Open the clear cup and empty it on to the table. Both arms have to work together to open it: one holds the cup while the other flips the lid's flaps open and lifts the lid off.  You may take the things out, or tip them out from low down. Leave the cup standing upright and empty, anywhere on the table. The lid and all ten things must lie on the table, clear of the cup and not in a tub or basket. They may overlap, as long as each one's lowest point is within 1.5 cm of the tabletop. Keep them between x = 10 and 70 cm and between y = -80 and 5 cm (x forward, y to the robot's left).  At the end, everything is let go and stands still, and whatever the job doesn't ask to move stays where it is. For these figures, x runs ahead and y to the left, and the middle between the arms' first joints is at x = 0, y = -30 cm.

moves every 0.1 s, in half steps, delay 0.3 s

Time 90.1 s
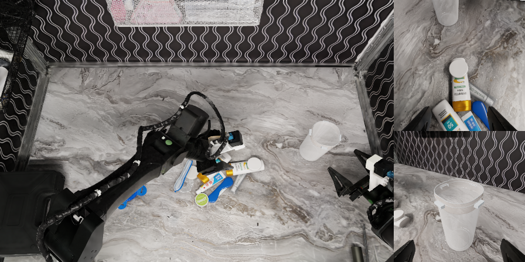C565 R596698316448515584585501553092 L521701318573568506509499400063

L549550512495486526500
L542558509494484531500
L523550510497486526500
L509560504496490522500
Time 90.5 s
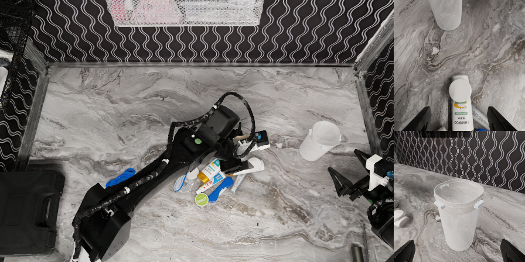C565 R596698316448515584585501553092 L535705320566575508513499401063

L495562503495490518500
L501556510497492513500
L503552512501492510500
L501536510502494506500
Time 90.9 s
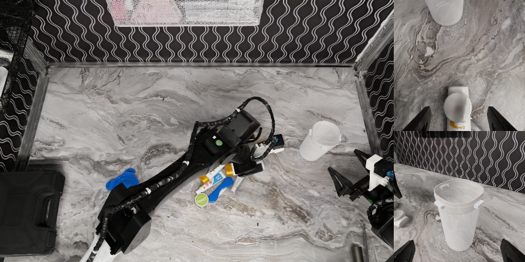C565 R596698316448515584585501553092 L540712319559581509516499401063

L502528508
L502524508
L502530508
L500536506
